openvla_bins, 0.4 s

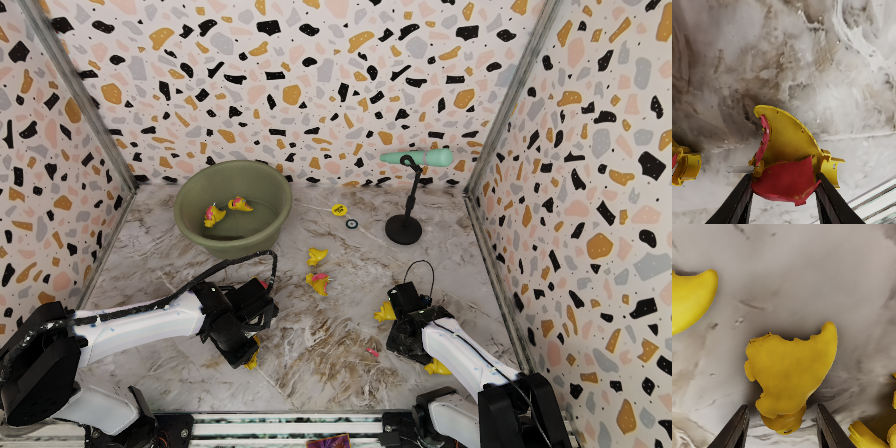R 176 306 878, 7 48 87, 91 33 -25, 48. L -222 297 824, 0 63 78, 71 55 -44, 44. Camera 876, 3 -65 -76

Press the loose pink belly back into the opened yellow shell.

128 128 128 128 128 128 134 127 132 134 123 122 132 163
